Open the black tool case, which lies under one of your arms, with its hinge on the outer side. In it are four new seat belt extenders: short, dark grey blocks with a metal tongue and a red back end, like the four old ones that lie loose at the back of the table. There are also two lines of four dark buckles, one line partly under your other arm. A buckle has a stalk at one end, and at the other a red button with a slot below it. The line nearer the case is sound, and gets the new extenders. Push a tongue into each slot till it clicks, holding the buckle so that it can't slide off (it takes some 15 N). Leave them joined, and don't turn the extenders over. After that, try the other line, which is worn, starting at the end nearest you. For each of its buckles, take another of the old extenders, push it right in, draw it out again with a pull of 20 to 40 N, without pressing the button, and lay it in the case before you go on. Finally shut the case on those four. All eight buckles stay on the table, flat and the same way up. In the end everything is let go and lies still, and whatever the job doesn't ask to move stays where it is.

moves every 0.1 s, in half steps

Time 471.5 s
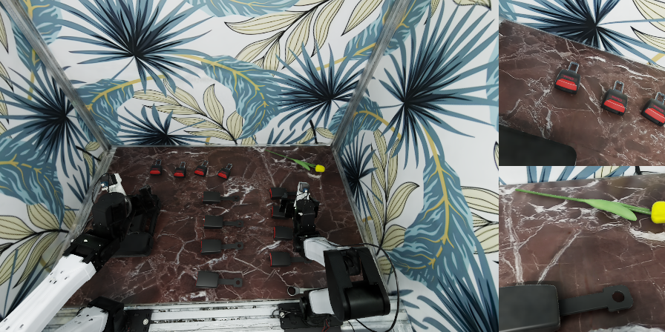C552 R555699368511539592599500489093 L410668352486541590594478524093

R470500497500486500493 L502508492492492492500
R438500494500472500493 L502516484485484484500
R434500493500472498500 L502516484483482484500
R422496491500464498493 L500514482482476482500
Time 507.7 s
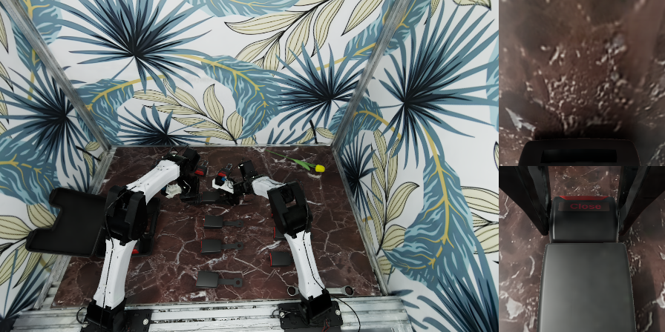C552 R471720377413549495494500600047 L450721375514599501495500600053

L503500505
hold
hold
hold
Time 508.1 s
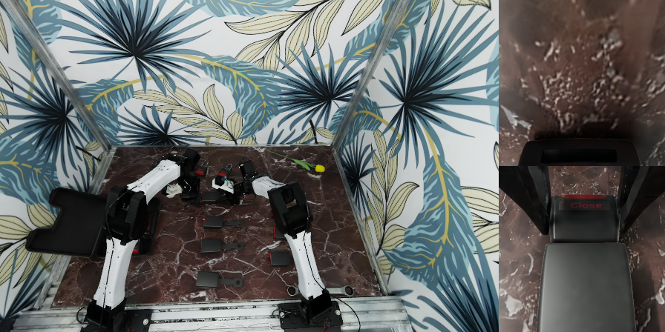C552 R471720378413550496495500600047 L450721375514599501495500600053

hold
R500500498498500500519 L500500500502500500514
R500500498500500500519 L500500500502500500512
R500500498500500500518 L500500500502500500511
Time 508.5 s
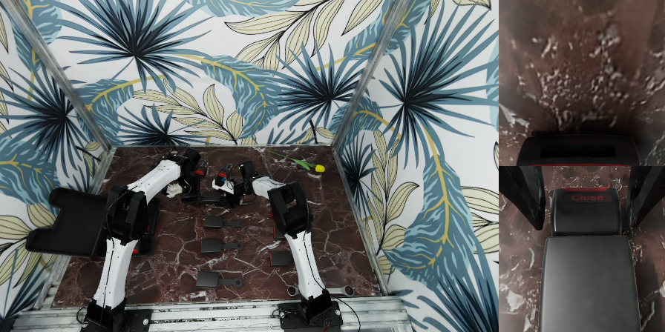C552 R472721377415552496496501600065 L450721376515599501495499600064

R498492502
R495486505503498505500 L496500499
R495486505503498505500 L495500497
R507454506503498505500 L493464496
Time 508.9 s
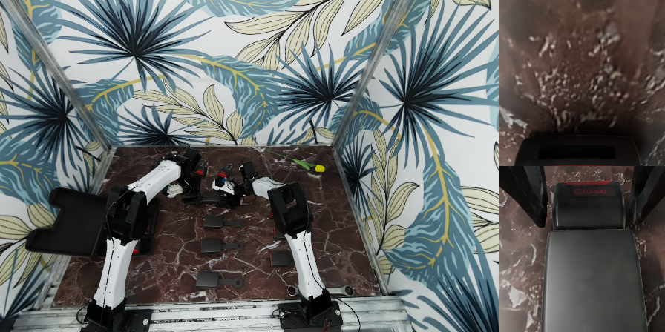C552 R472722376415552495496502600065 L451721376515599501495500600064

R521422505503498505500 L492428498
R533404479505500507500 L485400493502502500500
R545400455506500510500 L480384489504506501500
R545436426504500511500 L470406471505514505500
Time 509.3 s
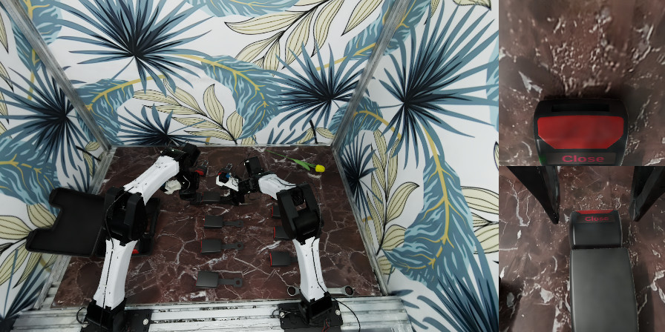C552 R478708373414551498498501600065 L450713375514599501496500600064

R536476414500498510500 L465422463508524508500
R528504414500498508500 L461438463512530511500
R515508444500500508500 L467454474510524508500
R513498450504500509500 L466464476512526509500
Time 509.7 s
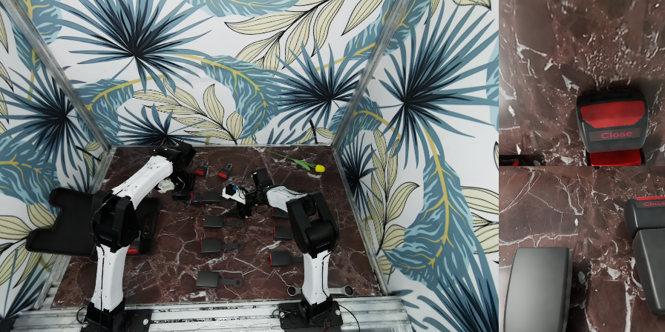C552 R484709359414550497499503600065 L446706369510599501507498600064

R514488448508500512500 L463470473514528509500
R520490429506500512500 L456468466516532510500
R514488448506500512500 L467462484517524506500
R503488478506500510500 L466462488521530507500
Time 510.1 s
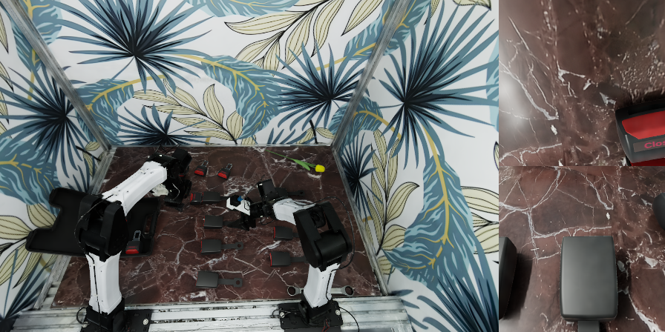C552 R487708348413548499500502600065 L442706362506600502520497598064

R494490501506498510500 L458468485523538509500
R493496503503498507500 L446474465523546515500
R496498499501498506500 L442470466525550516500
R497500497 L443468469529550515500
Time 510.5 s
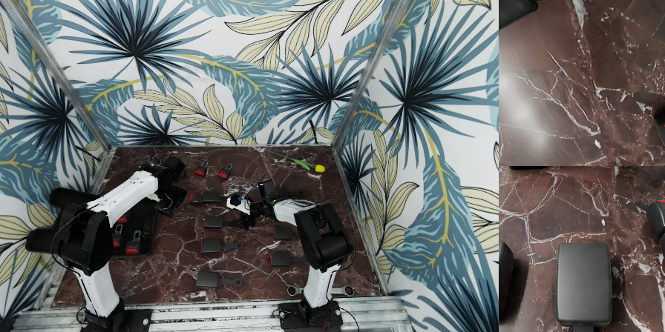C552 R487707349412547500501500600065 L435705353501600506540494591064

R497500497 L443470473529552515500
R497502497 L441474470529552517500
R498504498 L443474473529552517500
R500506498 L443476471527552518500
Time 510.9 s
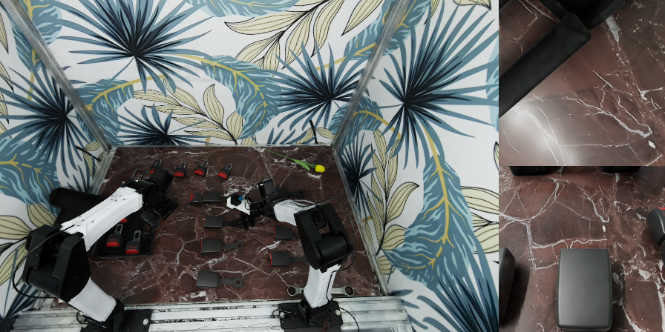C552 R486706349411545500500499600065 L427704344497599515561490578064

R500508498 L443476471527554518500
R500508498 L443476471527554518500
R500508500 L443478469527554518500
R502508500 L445478469527554518500
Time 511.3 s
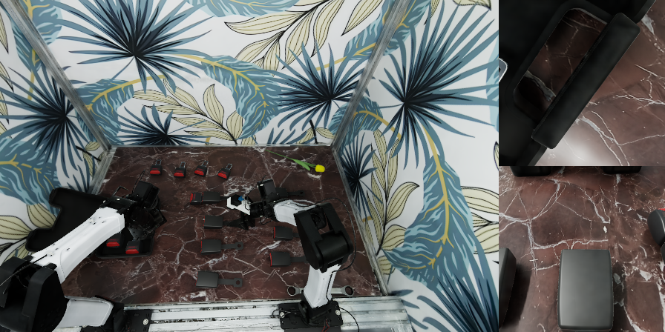C552 R486706349411545500499499600065 L418704334495597523579489560064

R500506500 L447480472526554520500
R500504500 L451484473526554520500
L452488475526554520500
L455496473524552520500
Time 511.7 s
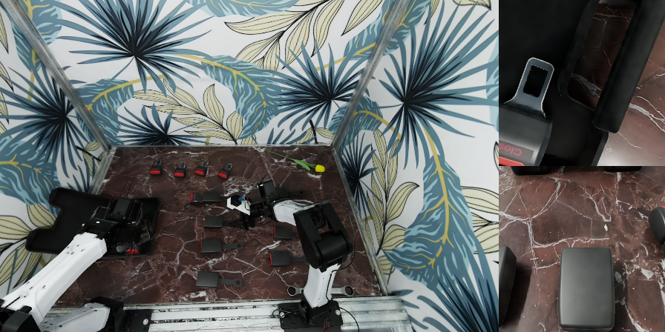C552 R486707349411545499499500600065 L410704326494594533592492539064

L458498478523548517500
L467500482519542515500
L480496496516534510500
L487496501517530508500
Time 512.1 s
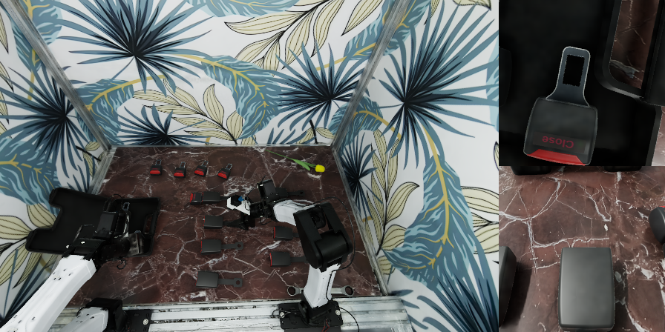C552 R486707349411545499499500600065 L404707320493592538597497524064

L489496504515526505500
L489496502516522504500
L491494504516520504500
L494492507516520504500
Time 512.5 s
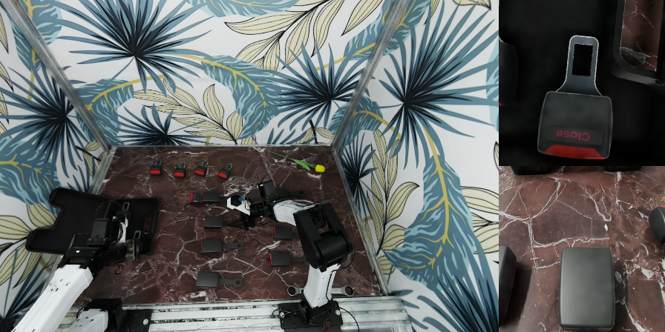C552 R486707349411545499499500600065 L402709317494592540599499516064

L494494509516518504500
L494492509516518502500
L494492509516516502500
L497488514514514501500
